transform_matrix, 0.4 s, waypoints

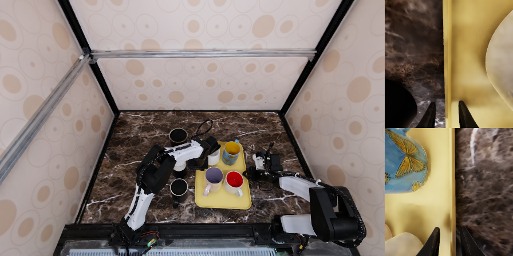R 271 -229 20, 44 39 -81, -5 -89 -46, 27. L 310 34 18, 12 8 -99, -5 -100 -8, 27. Camera -126 63 880, 64 -1 -77, -1 -100 1
right matrix: 0.894 -0.049 0.445 0.271 -0.243 -0.888 0.390 -0.229 0.376 -0.457 -0.806 0.020; gripper: 0.027
left matrix: 0.991 -0.050 0.122 0.310 -0.060 -0.995 0.078 0.034 0.118 -0.085 -0.989 0.018; gripper: 0.027

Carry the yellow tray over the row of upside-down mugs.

right matrix: 0.897 -0.056 0.438 0.268 -0.246 -0.888 0.389 -0.228 0.367 -0.457 -0.810 0.023; gripper: 0.000
left matrix: 0.991 -0.050 0.122 0.309 -0.061 -0.995 0.082 0.035 0.117 -0.089 -0.989 0.022; gripper: 0.000
